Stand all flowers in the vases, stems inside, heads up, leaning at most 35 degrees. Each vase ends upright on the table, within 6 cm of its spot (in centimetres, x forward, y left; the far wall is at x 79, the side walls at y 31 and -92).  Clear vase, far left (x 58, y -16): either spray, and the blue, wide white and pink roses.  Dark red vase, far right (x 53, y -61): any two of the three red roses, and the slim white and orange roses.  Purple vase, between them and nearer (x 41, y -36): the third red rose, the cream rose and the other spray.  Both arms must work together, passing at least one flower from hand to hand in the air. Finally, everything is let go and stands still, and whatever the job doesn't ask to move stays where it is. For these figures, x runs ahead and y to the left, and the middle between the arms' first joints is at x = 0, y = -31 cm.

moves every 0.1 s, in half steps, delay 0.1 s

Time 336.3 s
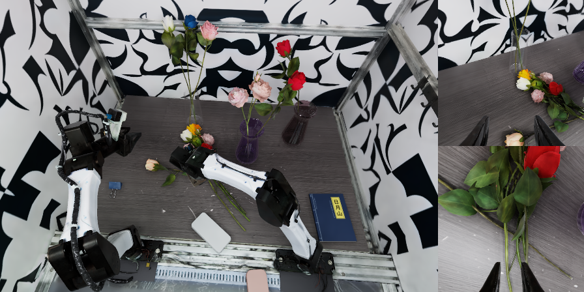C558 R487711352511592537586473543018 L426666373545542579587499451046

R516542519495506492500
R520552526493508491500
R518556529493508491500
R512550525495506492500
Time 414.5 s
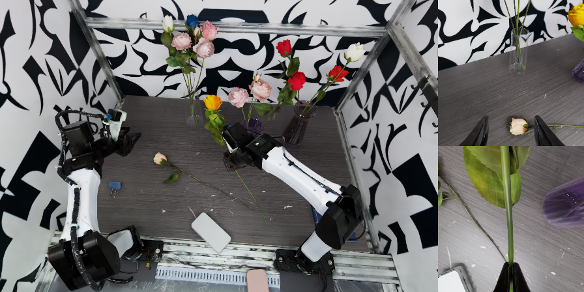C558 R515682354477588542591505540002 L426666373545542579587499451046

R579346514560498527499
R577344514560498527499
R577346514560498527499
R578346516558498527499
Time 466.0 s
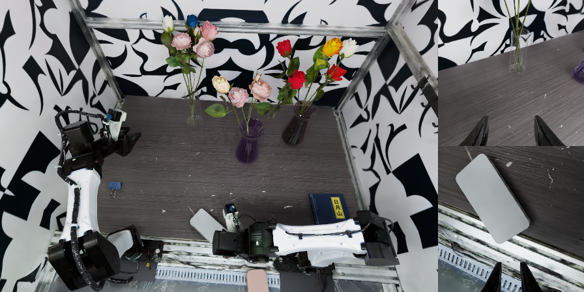C558 R510706292476593527595517525018 L426666373545542579587499451046

R558472527501488490508
R569466537501488490500
R558468527501488492500
R556468524499486492508
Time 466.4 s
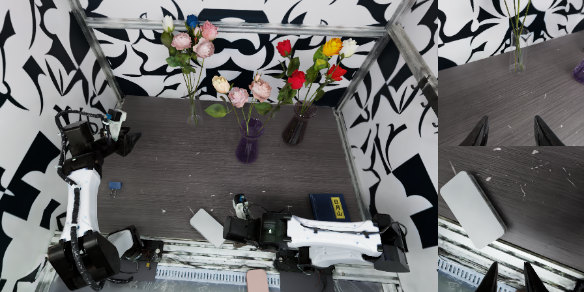C558 R520701299480593530596512526026 L426666373545542579587499451046

R558470523499484490508
R563462531499484492505
R548464524500484496500
R544458523502484496508
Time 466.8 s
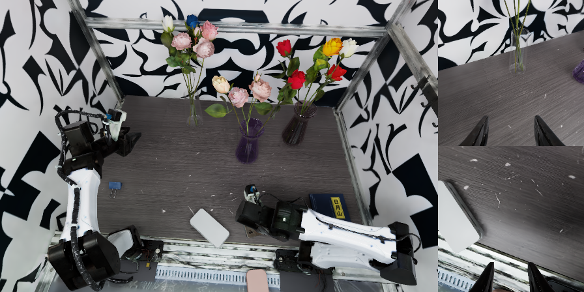C558 R530699305486594530596506526034 L426666373545542579587499451046

R538458523502482498508
R536456523502484498500
R532458522502484500500
R519464511500484502500
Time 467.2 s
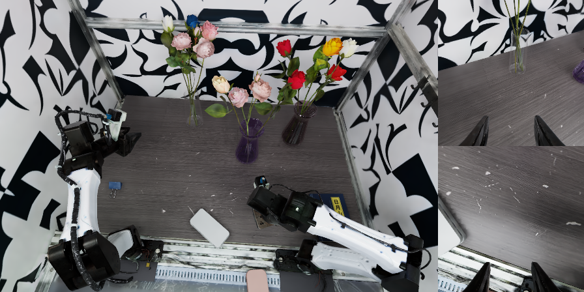C558 R538695310491594531596500528042 L426666373545542579587499451046

R511468507500484504500
R506470506500486506500
R502468506500486506500
R500468506503488508500
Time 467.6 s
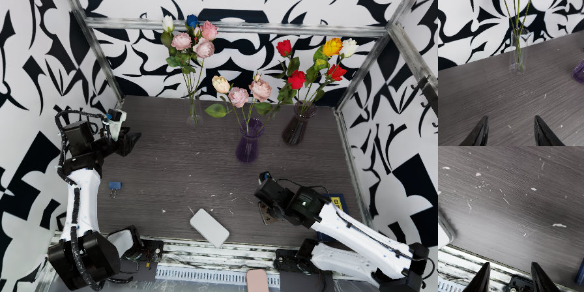C558 R543693312493595531595498530042 L426666373545542579587499451046

R496470506503488508500
R496472506503490508500
R496470506503490510500
R494472504503492510500
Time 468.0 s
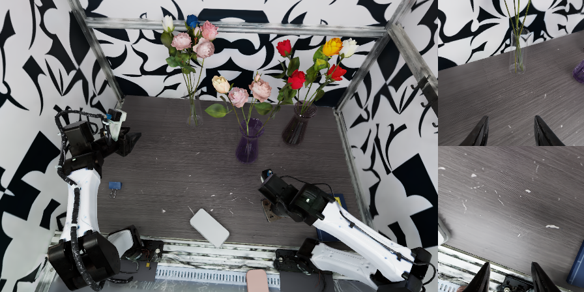C558 R545692314494595531595496532042 L426666373545542579587499451046

R490474501503492510500
R486476497501492510500
R484476497501492512500
R484476497501494512500
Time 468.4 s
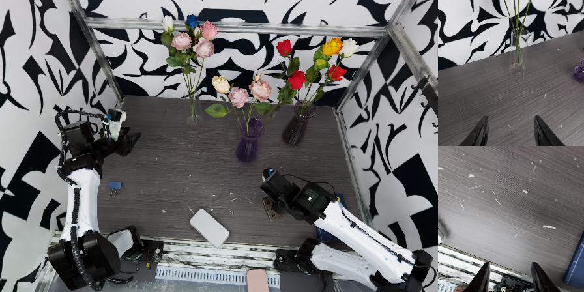C558 R546692314494595531594496532042 L426666373545542579587499451046

R484478499503494512500
R484478499503494512500
R482478499503494512500
R482478499503494512500
R482478499503494512500
R482478499503494512500
R482478499503494512500
R482478499503494512500
R486480499503496512500
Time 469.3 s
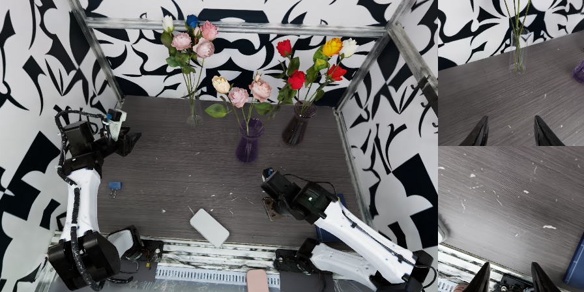C558 R545691314492595531594497533042 L426666373545542579587499451046

R490486499501496508500
R492494501
R494496500
R496498500
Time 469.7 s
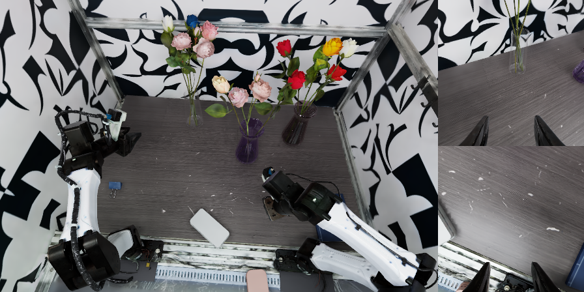C558 R544689314488594531594500535042 L426666373545542579587499451046

hold
hold
hold
hold
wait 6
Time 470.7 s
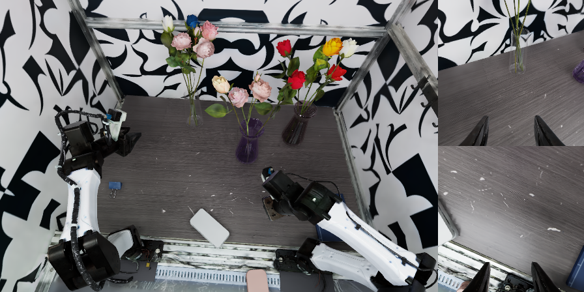C558 R544689314488594531594500535042 L426666373545542579587499451046

hold
hold
hold
hold
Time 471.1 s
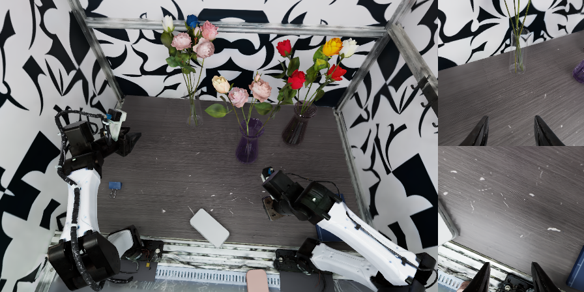C558 R544689314488594531594500535042 L426666373545542579587499451046

done
